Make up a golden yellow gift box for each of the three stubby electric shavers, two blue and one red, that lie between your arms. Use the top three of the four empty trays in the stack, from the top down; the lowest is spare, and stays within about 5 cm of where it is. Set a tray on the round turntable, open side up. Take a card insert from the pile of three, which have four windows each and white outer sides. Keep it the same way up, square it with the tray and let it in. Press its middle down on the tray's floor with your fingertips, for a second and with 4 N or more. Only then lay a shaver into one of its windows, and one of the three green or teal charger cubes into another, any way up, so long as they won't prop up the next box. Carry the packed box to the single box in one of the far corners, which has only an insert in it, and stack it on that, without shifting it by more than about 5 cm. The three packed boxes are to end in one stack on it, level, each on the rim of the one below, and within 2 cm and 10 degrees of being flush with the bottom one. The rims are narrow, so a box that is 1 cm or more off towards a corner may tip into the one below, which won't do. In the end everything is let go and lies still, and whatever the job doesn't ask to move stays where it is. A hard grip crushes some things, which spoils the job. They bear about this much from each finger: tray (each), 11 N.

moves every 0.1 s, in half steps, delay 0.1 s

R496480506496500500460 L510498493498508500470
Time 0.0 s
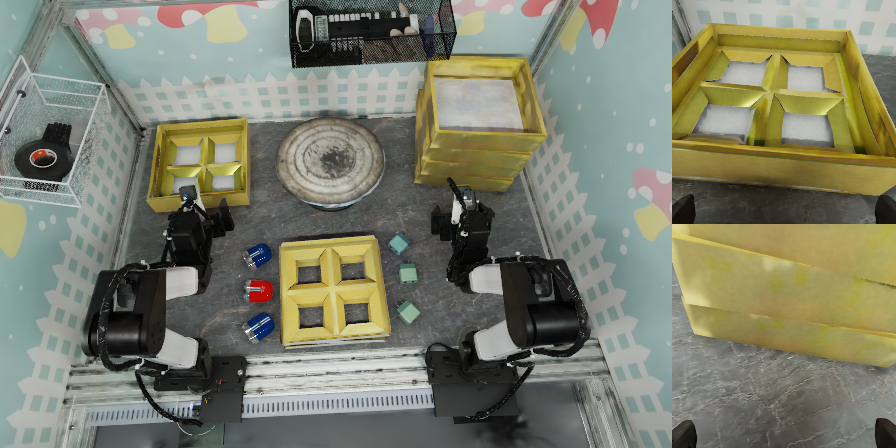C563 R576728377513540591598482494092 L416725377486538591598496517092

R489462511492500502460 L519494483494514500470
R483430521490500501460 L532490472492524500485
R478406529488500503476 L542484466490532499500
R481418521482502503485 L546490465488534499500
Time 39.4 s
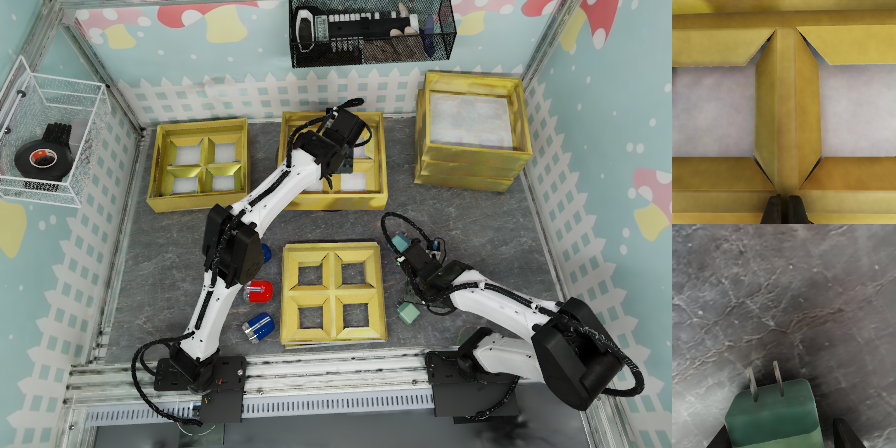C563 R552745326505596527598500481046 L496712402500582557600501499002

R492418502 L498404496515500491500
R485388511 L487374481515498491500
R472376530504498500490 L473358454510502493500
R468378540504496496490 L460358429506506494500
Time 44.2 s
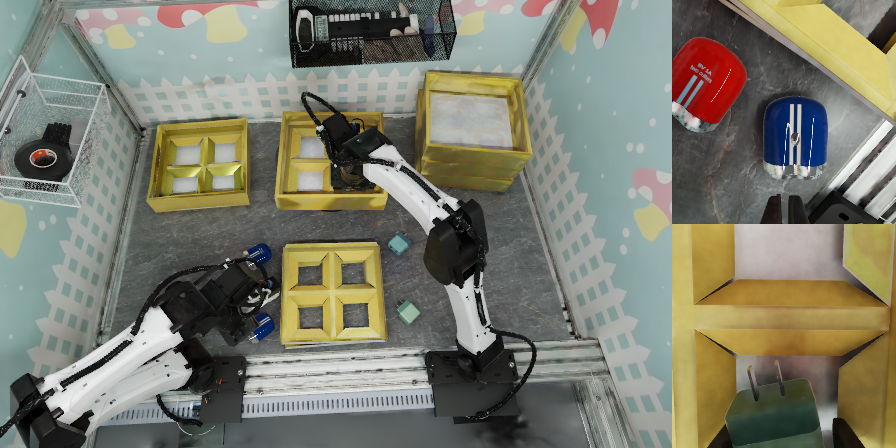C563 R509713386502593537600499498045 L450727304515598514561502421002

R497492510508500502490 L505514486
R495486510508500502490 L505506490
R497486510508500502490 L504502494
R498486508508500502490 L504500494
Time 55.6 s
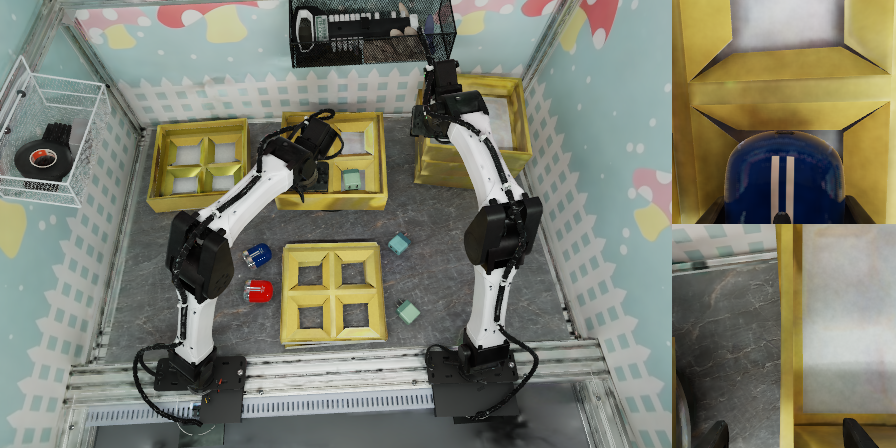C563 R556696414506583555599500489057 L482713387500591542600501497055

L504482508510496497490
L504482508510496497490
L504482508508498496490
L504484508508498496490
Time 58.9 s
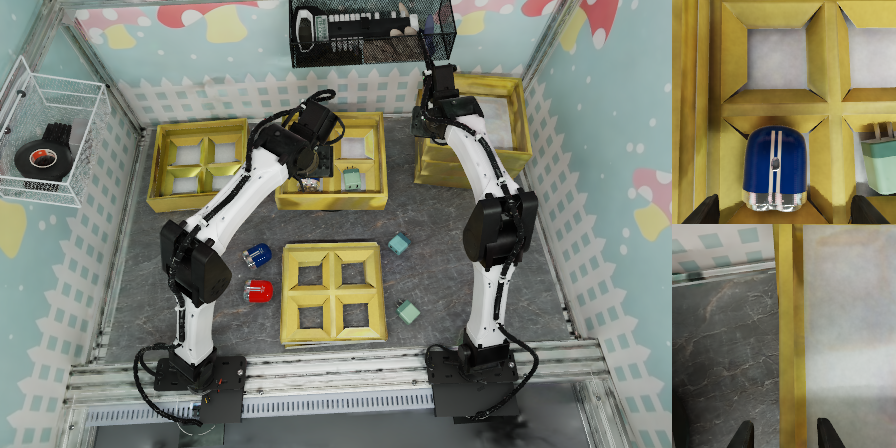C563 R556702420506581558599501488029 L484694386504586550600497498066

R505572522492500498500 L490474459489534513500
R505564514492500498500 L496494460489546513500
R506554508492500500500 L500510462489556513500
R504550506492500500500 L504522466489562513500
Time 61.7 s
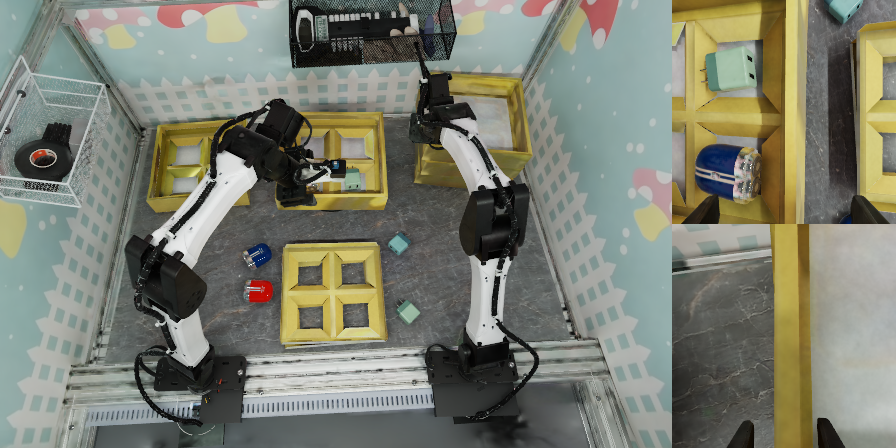C563 R557711423506583556599500489029 L487693369540589522502523403066

L510530497488508495500
L510530497488508495500
L510530495488508495500
L508530496488506495500
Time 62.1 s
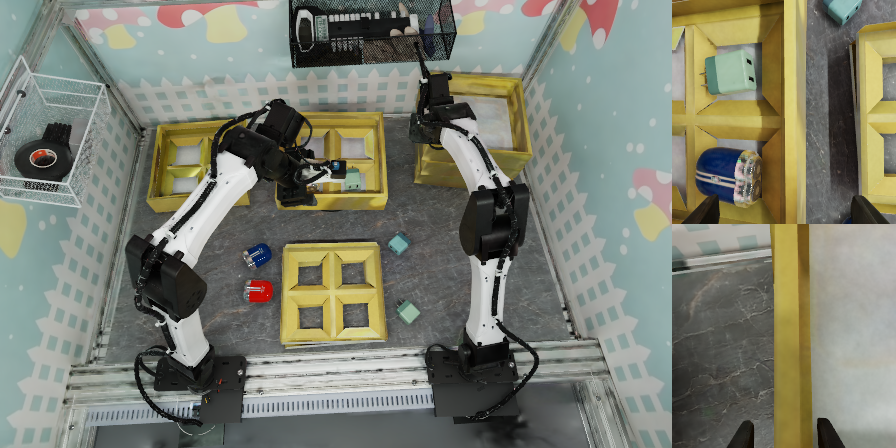C563 R557711423506583556599500489029 L488694369542589520500522403066

L504526498490504497500
L502514500494502498500
hold
hold
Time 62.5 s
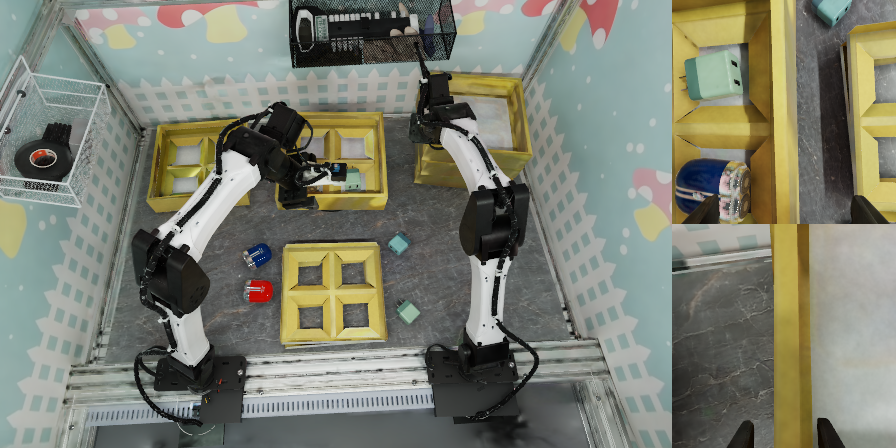C563 R557711423506583556599500489029 L489697369543589516498518402066

hold
hold
hold
L506518504500498502464
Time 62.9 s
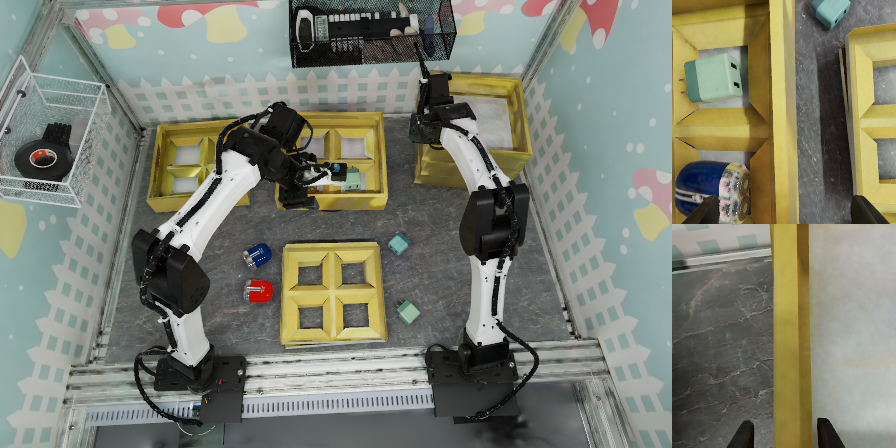C563 R557711423506583555599500489029 L489697369543589515498518402066

L513536511500498500464
L517548513500498500482
L521548515
L517534515
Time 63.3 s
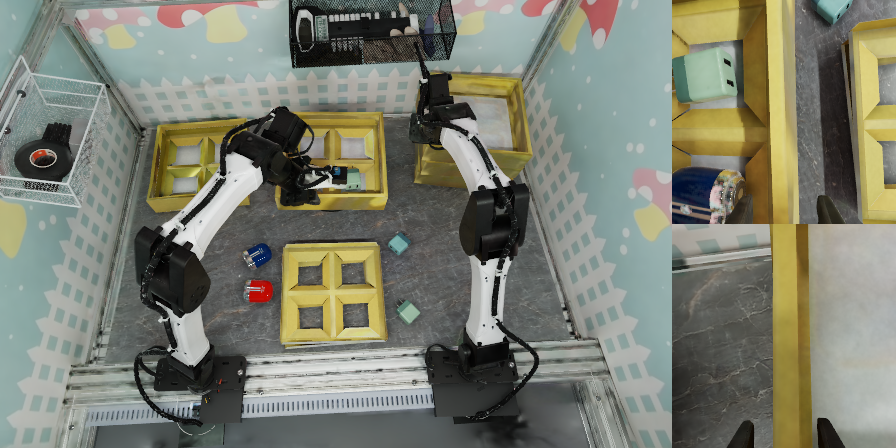C563 R557711423506583555599500489029 L489702370543589515498517402031

L517526513
L518522507
L518524503
L516522501
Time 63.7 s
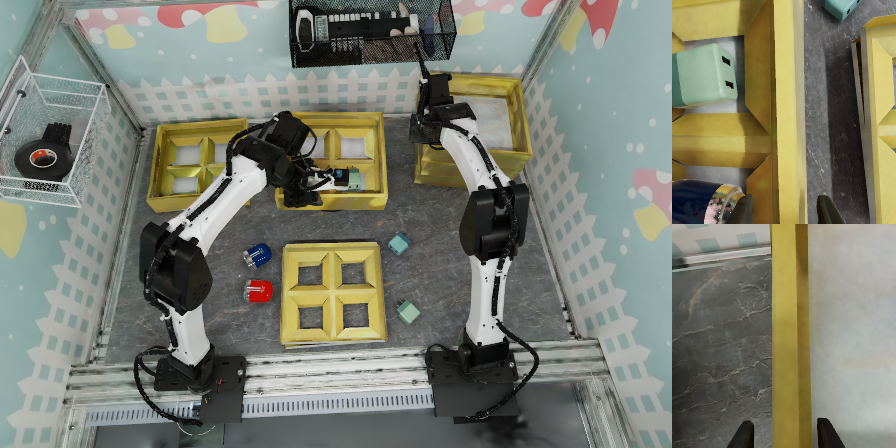C563 R557712423506583555599500489029 L490706371544589516499518402031

L516520501
L514520501
L514522499
L514526497
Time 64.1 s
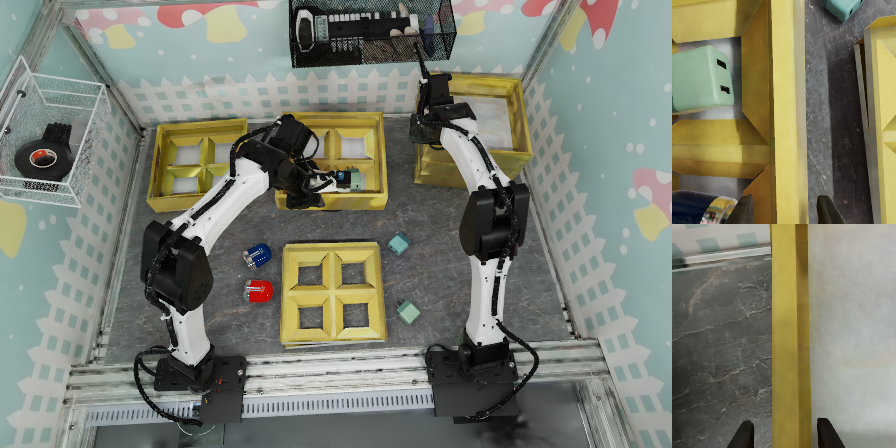C563 R557712423506583555599500489029 L492709372544588516499519402031

L514522499
L512518499
L510510501
L508508498
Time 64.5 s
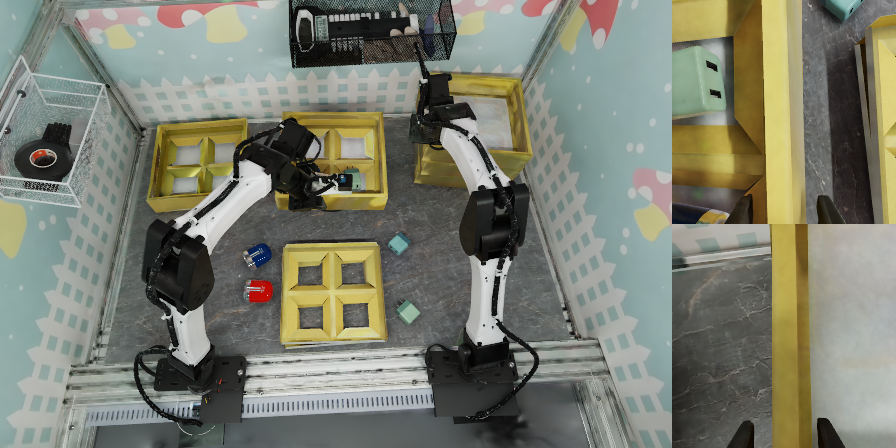C563 R557712423506583555599500489029 L493711372544588516498518402031

L506508498
L506508498
L506508498
L502506500
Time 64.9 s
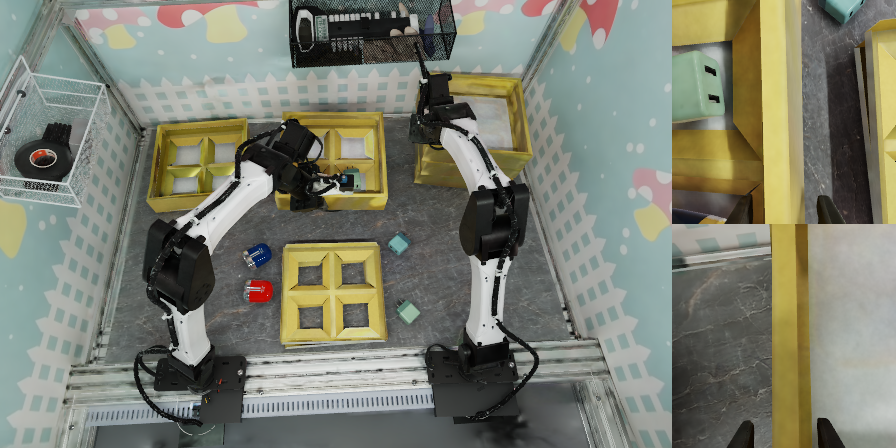C563 R557712423506583555599500489029 L494712371544588515499518402031

hold
L496500504
hold
hold
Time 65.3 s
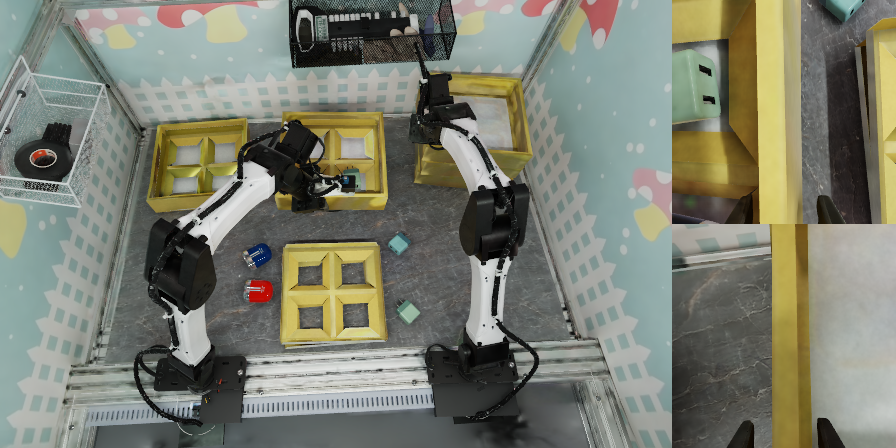C563 R557712423506583555599500489029 L494712371543589516499518402031

hold
R500498500502500500480 L500498500502500500482
R500498500502500500480 L500498500502500500482
R500498500502502500491 L500498500502500500491
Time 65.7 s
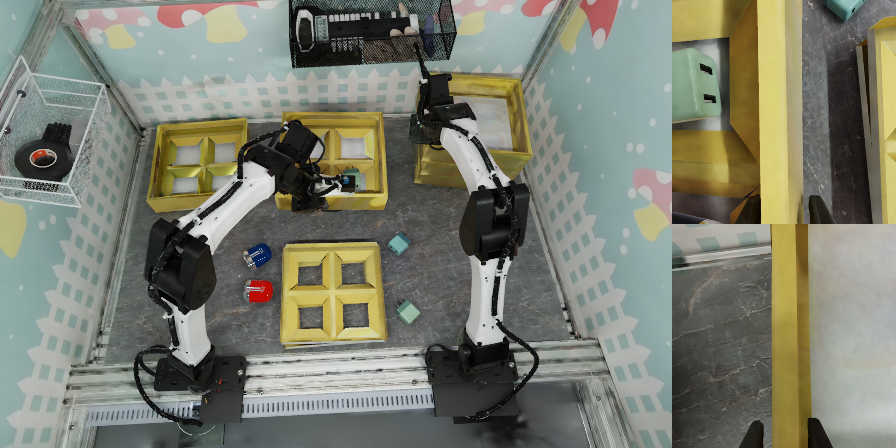C563 R557712422506583555599500489013 L494712371543589516500518402018

hold
R498496502
hold
R502496502
R502498502
hold
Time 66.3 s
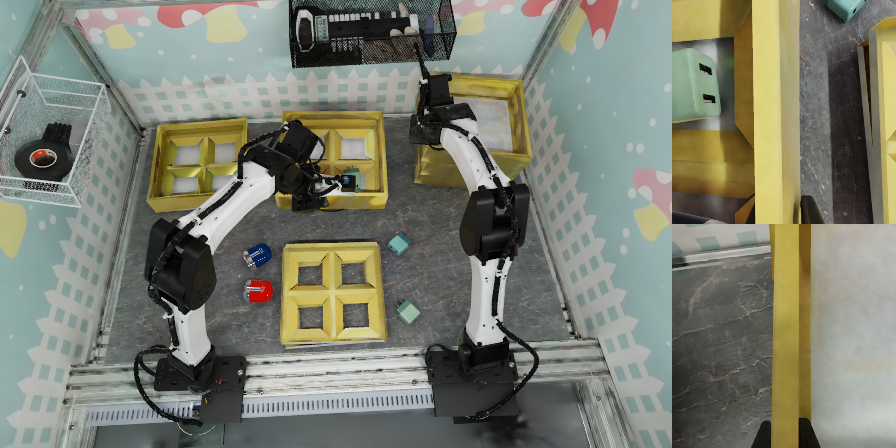C563 R557712422506583555599500489008 L494712372543589516500518402014

hold
R500494502500500494500 L498498498504500500500
R500492502501500488500 L498498498508500500500
R502480500499500486500 L498494498512500501500
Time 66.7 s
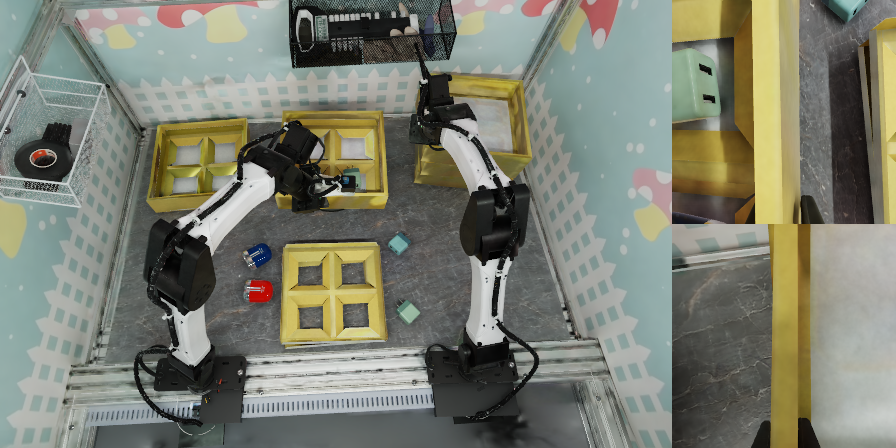C563 R557712422507583555599500488008 L494712372543588517500519402014

R500466498499500484500 L498492498514500501500
R496458492501500488500 L498484498512500501500
R497464490501500490500 L500480498510500503500
R497474486498498492500 L500476500508500500500
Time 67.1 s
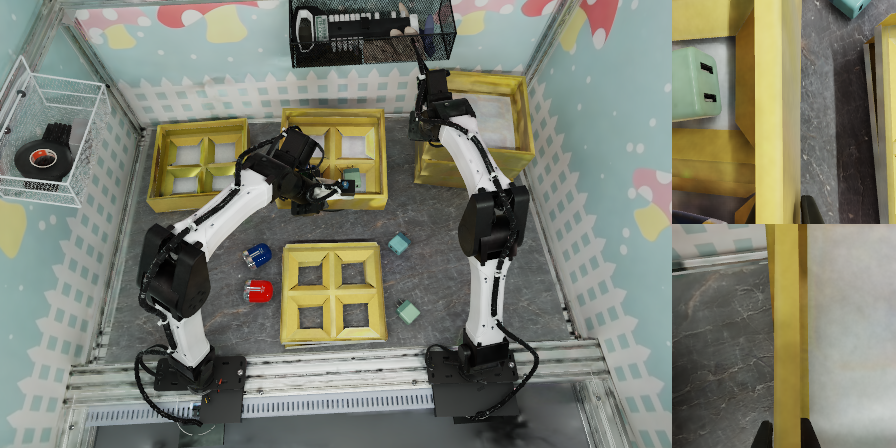C563 R557708421510583555599496487009 L493712371543588522500524403014

R499466488500500494500 L502472500508502500500
R500462496504500494500 L500468500508502498500
R500460502508500496500 L500462500508502498500
R500460506510498497500 L502456500506500498500
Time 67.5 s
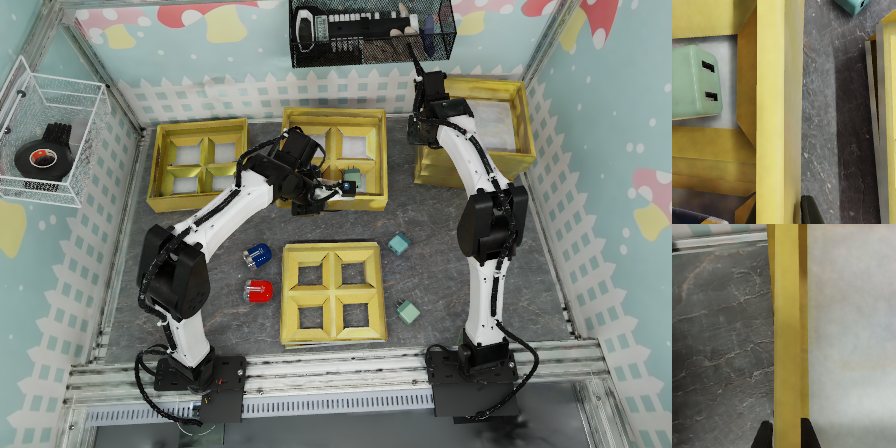C563 R556709418512585551599494488009 L493712371542588523500525403014

R500460506510498497500 L502450500506500496500
R500460506510498497500 L504446502506502496500
R502460506510498497500 L506448504508502494500
R500464506510498497500 L507448508510502493500
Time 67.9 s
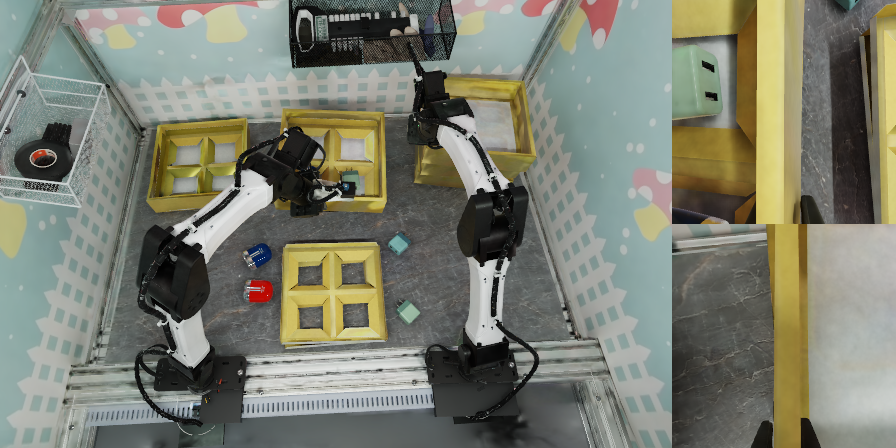C563 R557708418512585551599494487009 L492712369540589521499523403014

R500470508508498498500 L509450513512502493500
R500482508506498498500 L509450513512502493500
R500494506 L509450513512502493500
L509450513512502493500
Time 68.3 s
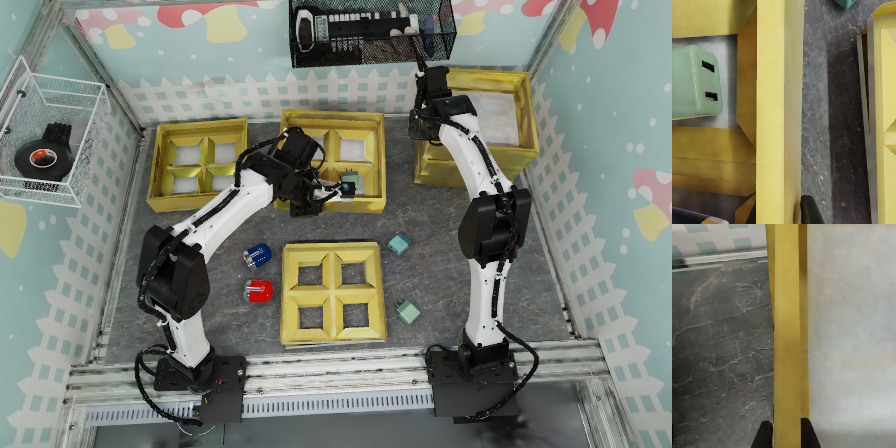C563 R556703419512583555599494487009 L492712369539590521499523403014

R500504502 L511452513513502491500
R500504502 L511458511511502491500
R500506502 L508470506508502493500
R500504502 L508482504504502496500
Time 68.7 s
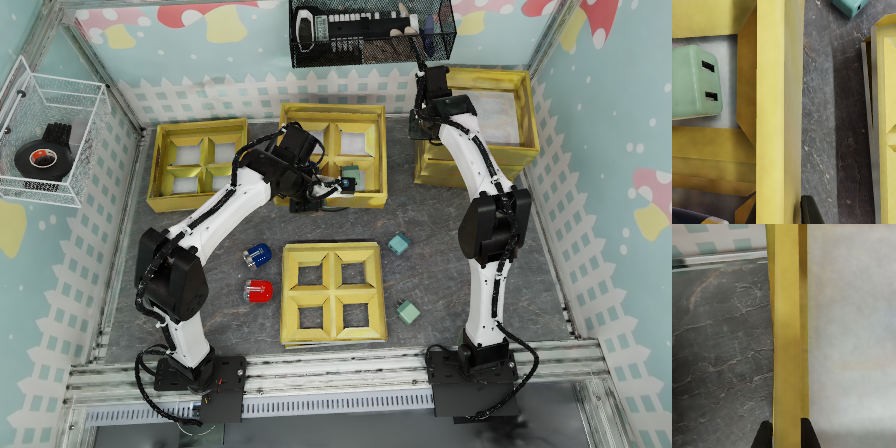C563 R557703419512583555599493488009 L493707370541588524500526404014

R500506502 L506496502
R500506500 L506502502
R500506500 L504506500
R500506498 L504508500
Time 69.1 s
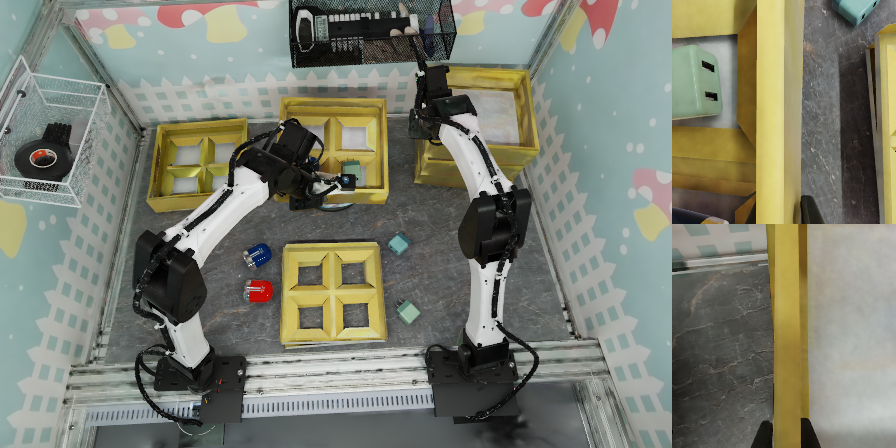C563 R556703419512582555599493488009 L493705371542587526500528404014

R500506498 L504508500
R500506498 L504508500
R500506498 L502508500
R500506498 L502506500
R500506498 L502508500
R500504500 L502506502
L500506502
L500506502
L500506500
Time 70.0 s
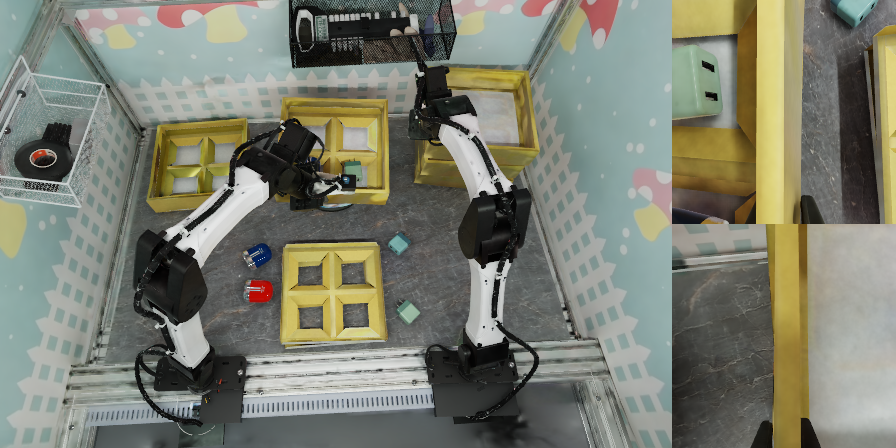C563 R557704419512583555599493488009 L493705371543587525499528404014

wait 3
L492500506500494500500
L485498509500488500500
L471496518498476500500
L458492528498466500500
L446490535498456500500
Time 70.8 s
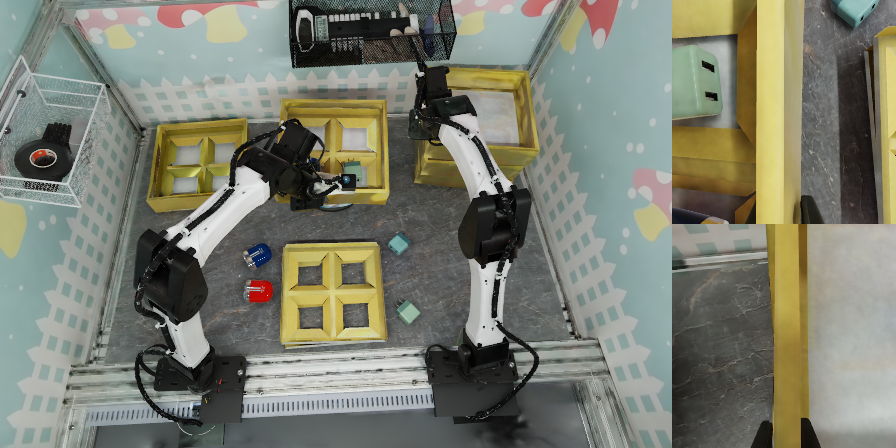C563 R557704419512583555599493488009 L493705371542587525502527404014

L433488544500448500500
R491502481500492500500 L427486546502444502500
R484504465500484500500 L427484546502442502500
R470504438500472500500 L431486542502444502500
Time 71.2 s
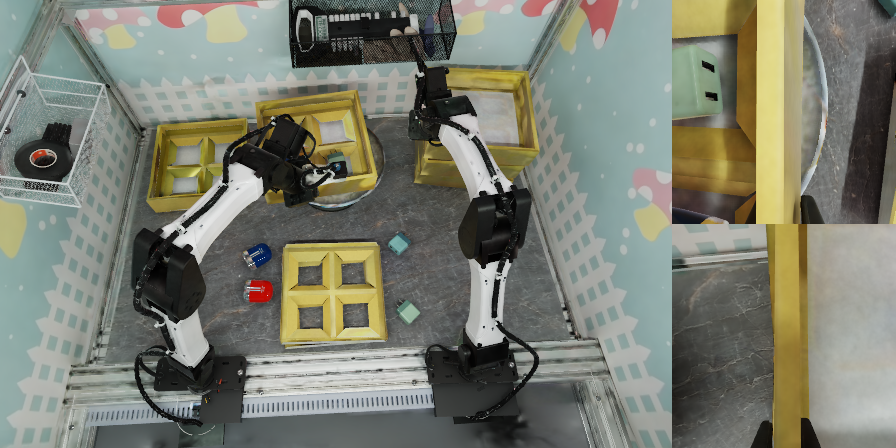C563 R557705418512583554599493489009 L486706376537588531521524405014

R456484427504462500500 L431486540502446500500
R455466443512464503500 L442484535504454500500
R449462447514458505500 L440486538506454502500
R447472443512454505500 L437486540506452502500
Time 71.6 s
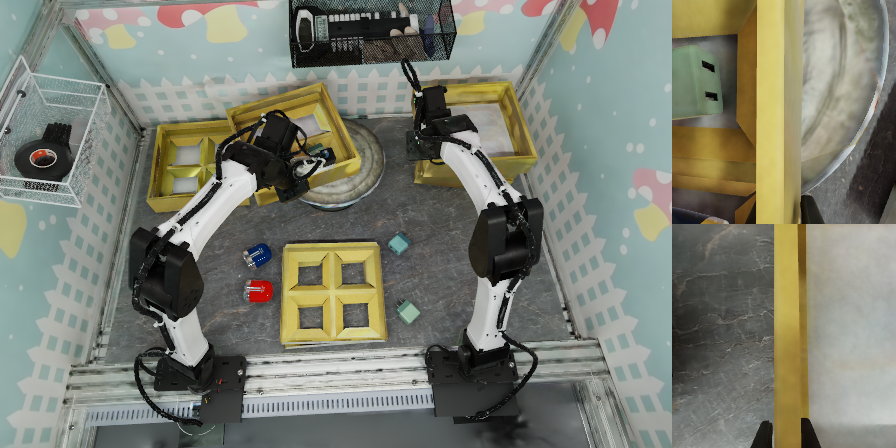C563 R553707406505585553600492504009 L480706380530589536540523411014

R457484451508462502500 L446486535506458502500
R451484451506458502500 L439486540504454502500
R445480453508452502500 L435488546504450502500
R439482444506444502500 L429490552504446502500
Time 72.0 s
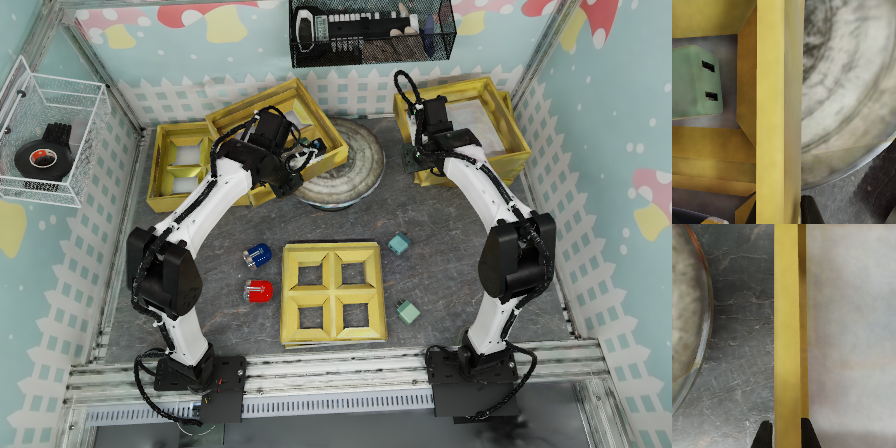C563 R547706398495584553597492522009 L474705384525588540554522419014

R435478442504440504500 L421498549500442504500
R433476448506438504500 L419500547500440506500
R435482448504438504500 L419498545498440506500
R435488444502438502500 L417500539498440506500
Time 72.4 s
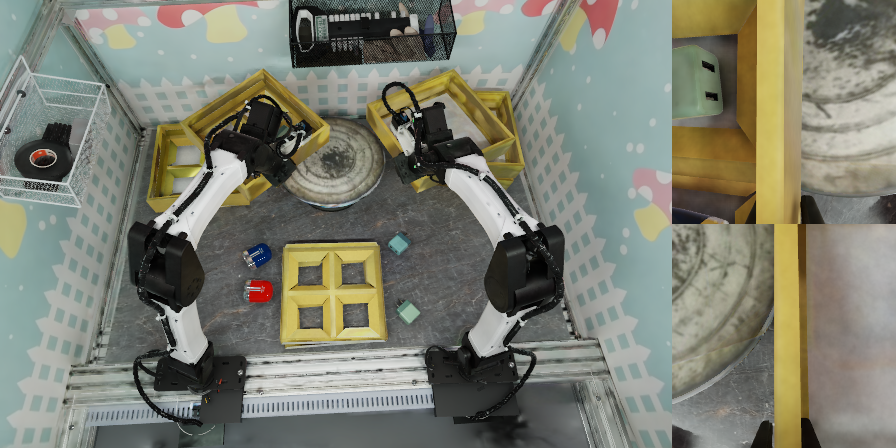C563 R539703391480584551588492546009 L467704392517588545571521433014

R435490444500438502500 L414502537496440506500
R437492442498436504500 L412510533496440506500
R439492442498436504500 L410516533496438506500
R439488444498436504500 L410522533496438508500
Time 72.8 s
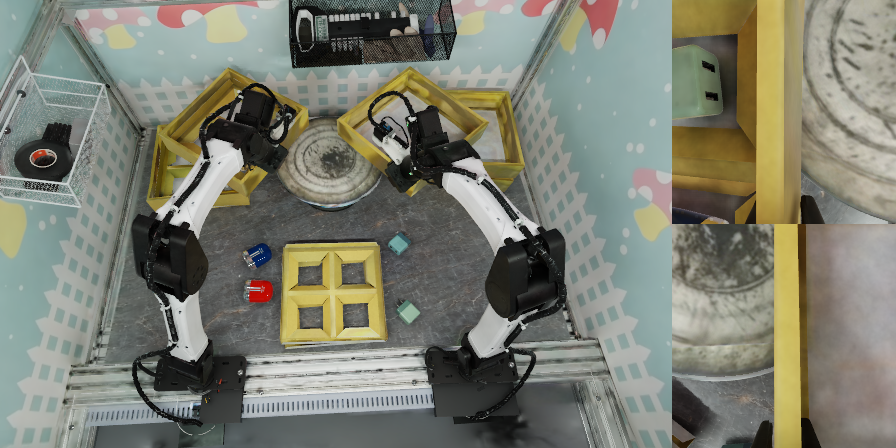C563 R531703385467584544572493569009 L460704399508588548585519451014

R435486448498436506500 L412524533496438508500
R433484452500436506500 L412524535496438508500
R433490454498436506500 L412526535496438508500
R435504454494436504500 L412526537495438510500
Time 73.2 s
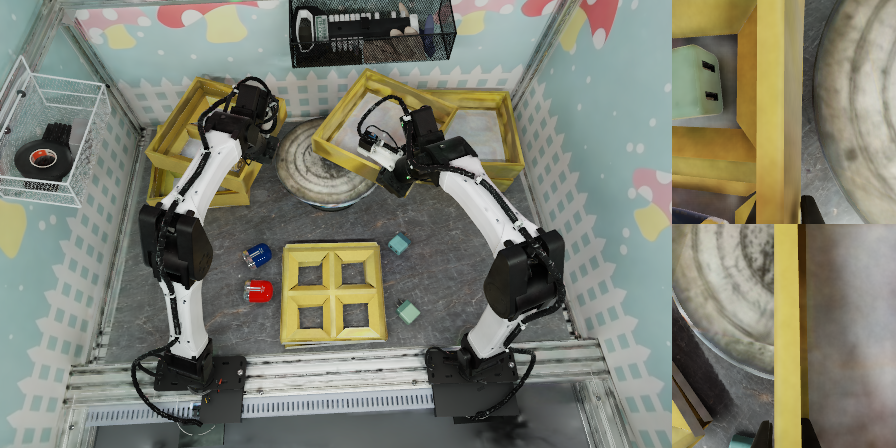C563 R523699379455583533548491587009 L451708407498588547595516475014

R437510452490436503500 L412528537493438510500
R443510452490438503500 L414538537493442512500
R447510451490444505500 L416546531491444511500
R461508458490458505500 L427538512489456513500
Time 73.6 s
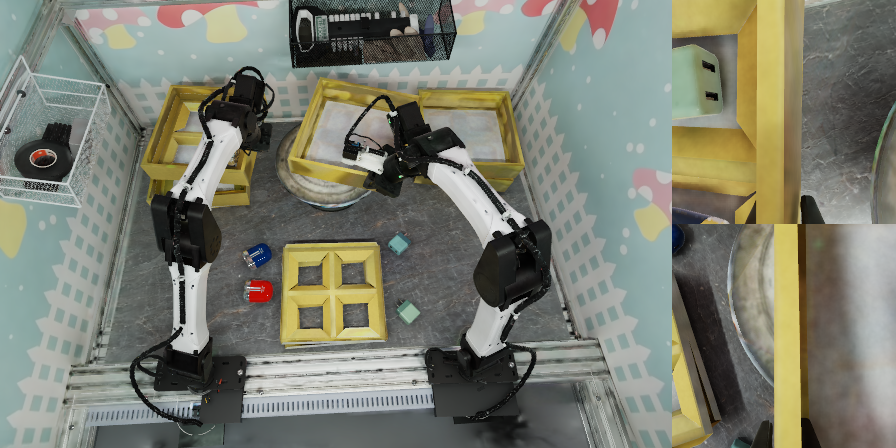C563 R516700376450584520525492596009 L445711416490588546599514495014

R466522460490464505500 L436542500489466513500
R468532464490468505500 L442540490491476515500
R472530468490474505500 L449530489493480516500
R476536472490480505500 L450536491493484516500
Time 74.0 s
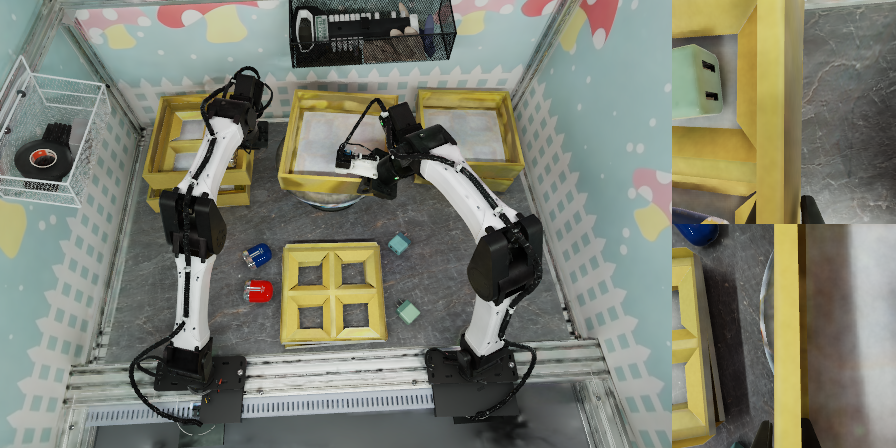C563 R513702373448585512510492599009 L442716419487589543599513504014

R483536475490486507500 L450540493493484516500
R487538477490490507500 L450544495493484516500
R487534479490492507500 L450538493493486516500
R485526485492492507500 L452532491493486516500
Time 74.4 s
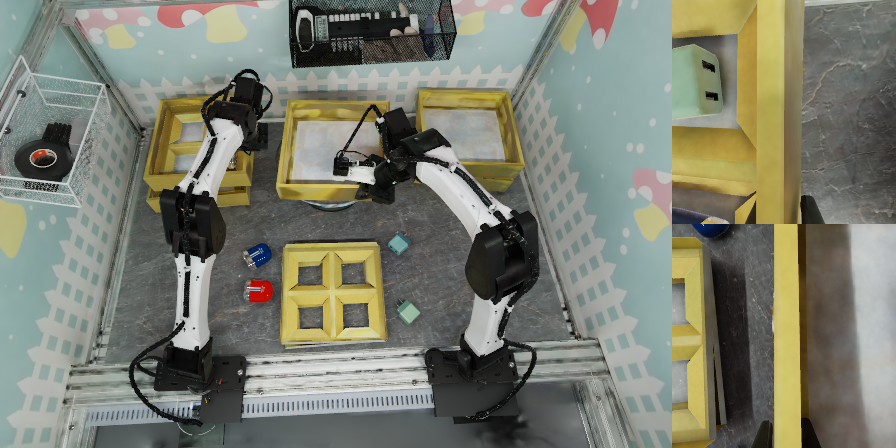C563 R512706372449585508506494600009 L441719420486589543599513506014

R485524487493492510500 L455526489493486516500
R485528485491494509500 L457522487493486516500
R487534483490494507500 L457522487493486516500
R487530483492494507500 L457522487493486516500
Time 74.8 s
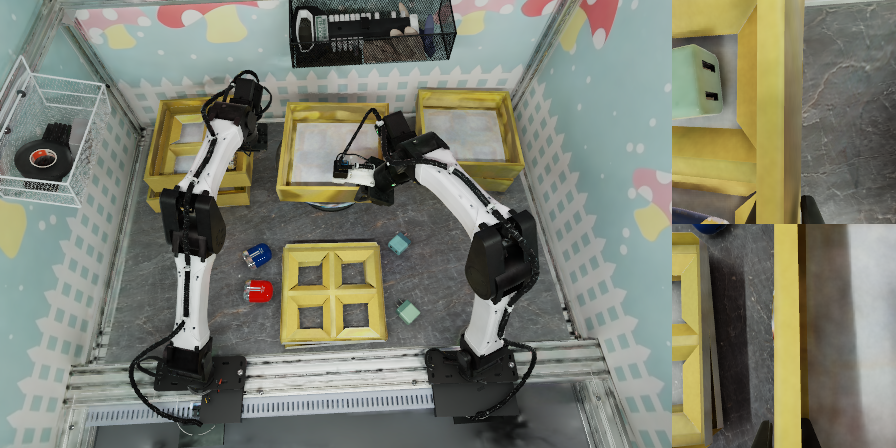C563 R512708372448585509506493600009 L441720420486589543599513506014

R485522485492494507500 L459520487493488516500
R487520483492494507500 L467514490495490514500
R487514483492494507500 L479508491495494510500
R487514483492494507500 L490500493498498506500
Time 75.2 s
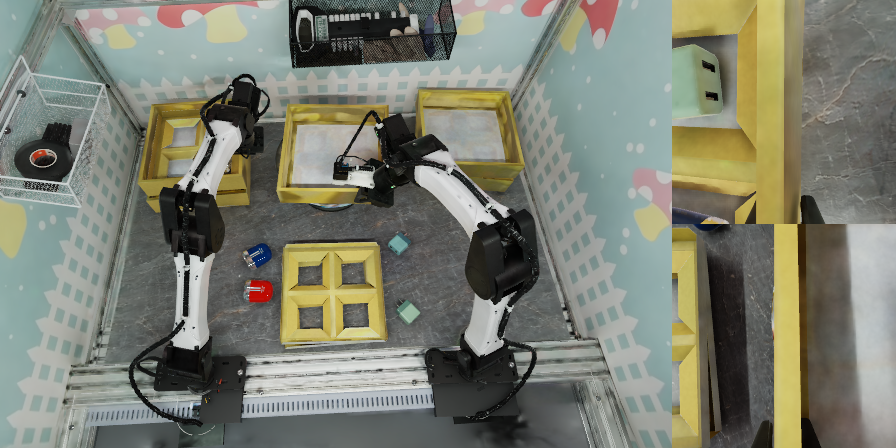C563 R512709372448585509506492600009 L436723419479589540598519511014

R487514481490494507500 L498498494
R487516481490494507500 L502498496
R489514483490494505500 L504500496
R491510487494496504500 L504498496
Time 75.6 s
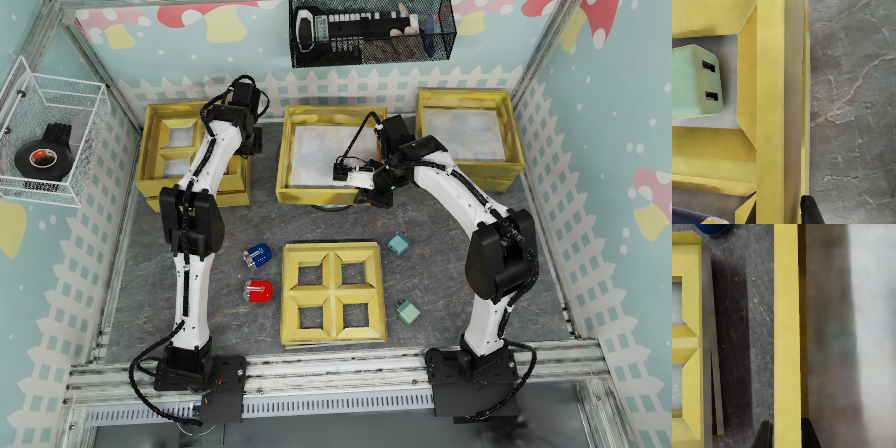C563 R511711371446584506504495600009 L435723419477589539597520511014

R494506492 L504498498
R496500494 L504496500
L504498500
L504498500
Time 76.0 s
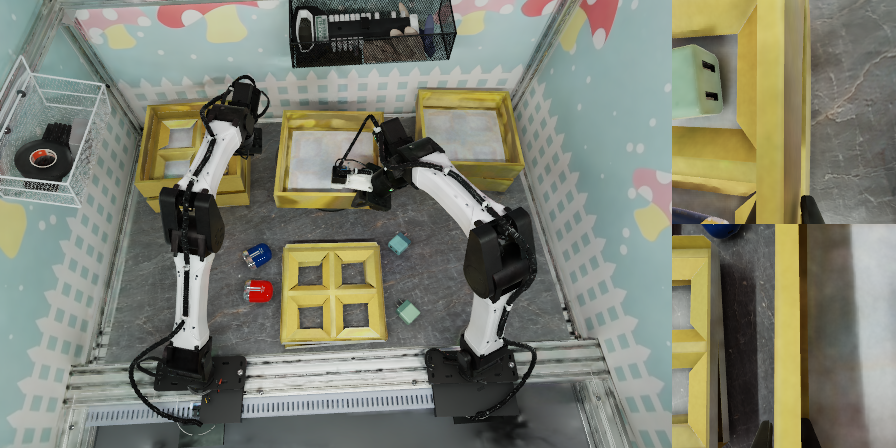C563 R510712370445583504503497600009 L435723419477589539597520511014

L504496500
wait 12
R502498500500500500520 L500504500
R502498500500500500520 L500508500502498500500
R510484499500500500511 L500514500
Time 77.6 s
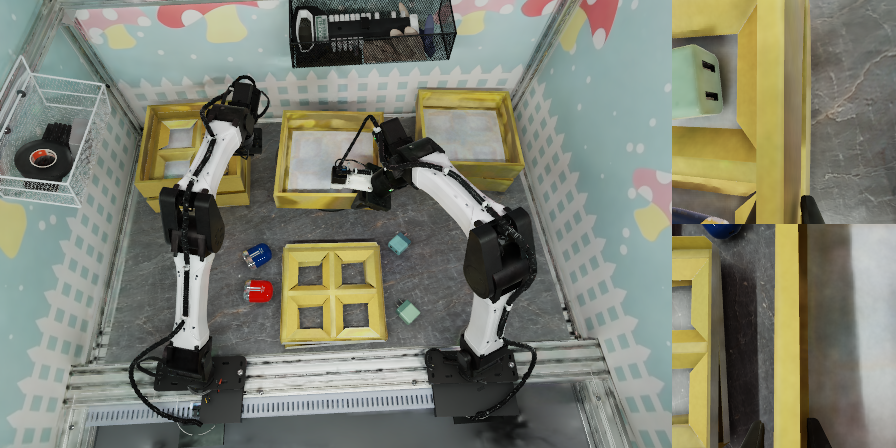C563 R510712370445583504503497600028 L435724418477590538597520511014

R518468499 L500512502
R528444500 L498504508508498498500
R534422500 L500500508508500498500
R544412499 L500498504506500498500
